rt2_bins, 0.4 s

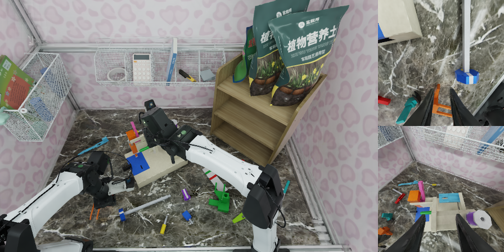R 377 69 267, 72 36 -59, 45 -90 -1, 56. L 196 242 63, 5 -15 -99, -95 -33 0, 27. Camera -122 -55 879, 64 0 -77, -1 -100 -1

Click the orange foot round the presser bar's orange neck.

0 128 128 128 128 128 128 104 128 136 125 155 134 109 179
